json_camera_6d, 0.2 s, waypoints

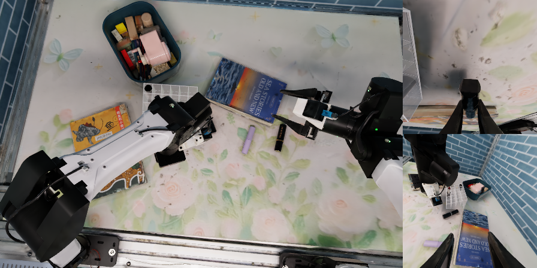R 177 -64 596, -86 -33 39, 31 -94 -11, 49. L -100 47 727, -21 29 94, 31 93 -21, 20. Camera 750, 0 -23 -97
{"right": {"position": [0.177, -0.064, 0.596], "rotation": [-0.409, -0.023, -0.912, 0.309, -0.944, -0.115], "gripper": 0.049}, "left": {"position": [-0.100, 0.047, 0.727], "rotation": [0.926, -0.249, 0.283, 0.313, 0.925, -0.213], "gripper": 0.020}}

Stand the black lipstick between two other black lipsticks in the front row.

{"right": {"position": [0.171, -0.062, 0.596], "rotation": [-0.402, 0.023, -0.916, 0.288, -0.946, -0.149], "gripper": 0.050}, "left": {"position": [-0.093, 0.032, 0.685], "rotation": [0.942, -0.306, 0.137, 0.332, 0.912, -0.241], "gripper": 0.013}}
